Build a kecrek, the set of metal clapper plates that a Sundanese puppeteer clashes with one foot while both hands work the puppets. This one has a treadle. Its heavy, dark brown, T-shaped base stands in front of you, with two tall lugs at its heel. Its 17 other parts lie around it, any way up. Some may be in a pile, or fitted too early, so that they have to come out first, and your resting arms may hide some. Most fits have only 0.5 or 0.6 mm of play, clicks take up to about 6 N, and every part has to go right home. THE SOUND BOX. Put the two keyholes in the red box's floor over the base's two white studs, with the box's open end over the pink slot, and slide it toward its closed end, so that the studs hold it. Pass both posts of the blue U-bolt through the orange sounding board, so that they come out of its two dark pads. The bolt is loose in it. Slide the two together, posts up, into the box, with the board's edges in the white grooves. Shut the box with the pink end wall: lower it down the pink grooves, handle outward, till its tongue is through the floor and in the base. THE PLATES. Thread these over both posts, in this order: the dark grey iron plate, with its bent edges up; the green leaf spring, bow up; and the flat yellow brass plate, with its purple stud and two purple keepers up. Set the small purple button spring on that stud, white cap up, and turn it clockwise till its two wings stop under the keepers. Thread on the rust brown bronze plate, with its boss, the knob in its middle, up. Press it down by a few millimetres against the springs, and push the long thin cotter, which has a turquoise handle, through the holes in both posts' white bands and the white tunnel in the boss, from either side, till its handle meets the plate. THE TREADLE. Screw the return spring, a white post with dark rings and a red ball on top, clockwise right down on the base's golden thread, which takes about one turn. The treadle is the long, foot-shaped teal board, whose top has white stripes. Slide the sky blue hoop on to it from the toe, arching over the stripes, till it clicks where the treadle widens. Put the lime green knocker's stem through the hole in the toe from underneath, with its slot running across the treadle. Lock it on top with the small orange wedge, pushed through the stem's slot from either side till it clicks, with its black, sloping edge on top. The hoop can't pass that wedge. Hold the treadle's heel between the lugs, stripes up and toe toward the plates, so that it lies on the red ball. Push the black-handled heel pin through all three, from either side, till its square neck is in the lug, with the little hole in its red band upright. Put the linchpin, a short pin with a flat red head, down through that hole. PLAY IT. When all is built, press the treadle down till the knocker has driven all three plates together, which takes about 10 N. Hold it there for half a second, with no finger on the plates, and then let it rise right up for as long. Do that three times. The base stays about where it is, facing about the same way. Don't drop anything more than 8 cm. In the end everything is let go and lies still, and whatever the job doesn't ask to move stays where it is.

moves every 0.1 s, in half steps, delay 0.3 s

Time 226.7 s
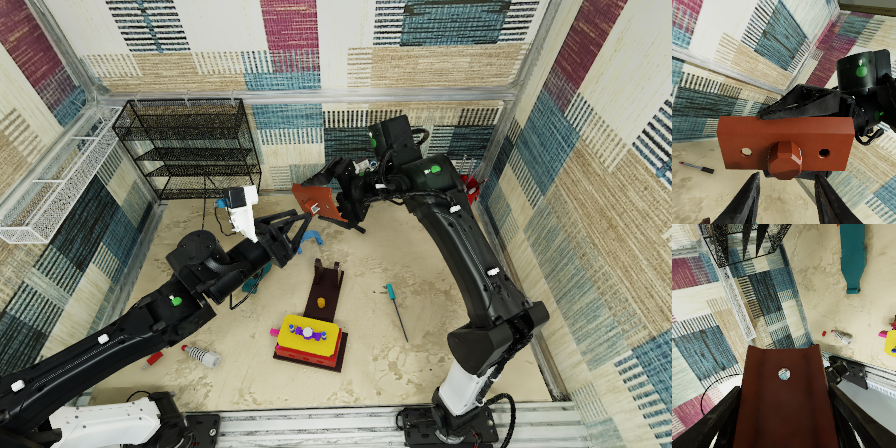C550 R483614361415550516543584467072 L481611352572491569556450434043

L511506515
L510506516
L510504516
L505502509
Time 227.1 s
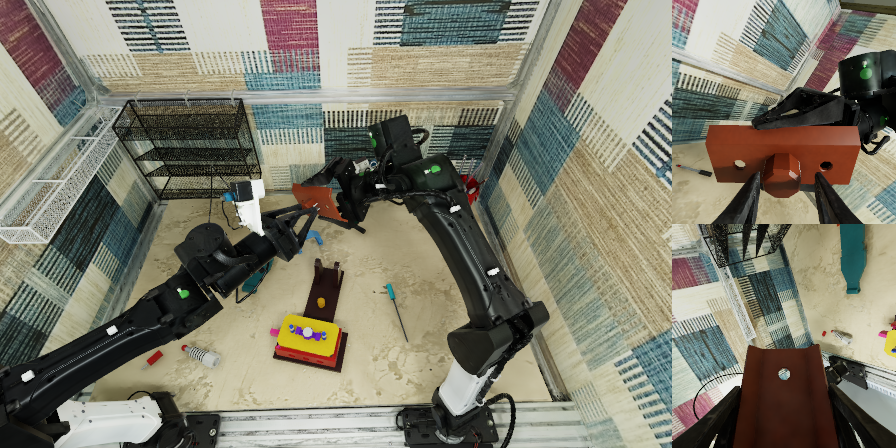C550 R483614361415550516543584467072 L484611354572492569557450435043

L502498504
hold
L499496502
L499498502502500501460
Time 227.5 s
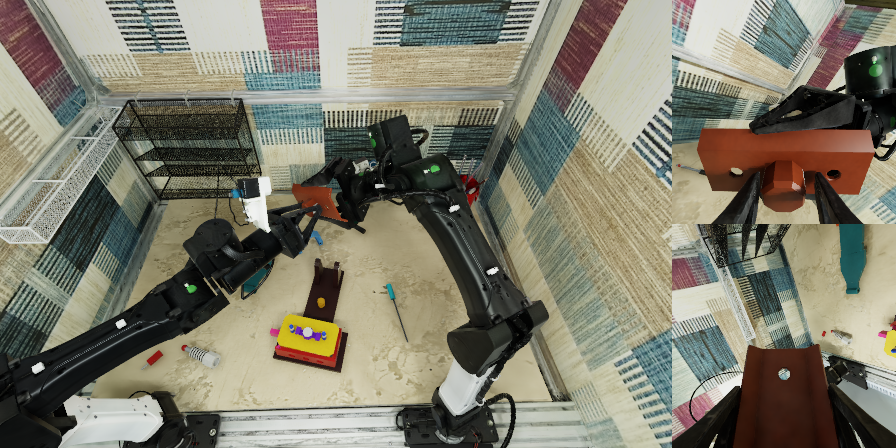C550 R483615361415550516543584467072 L485612356572493569557450435043

L499498502502500501460
L503496497503504500472
L503496497503504500471
L503496497503504500471
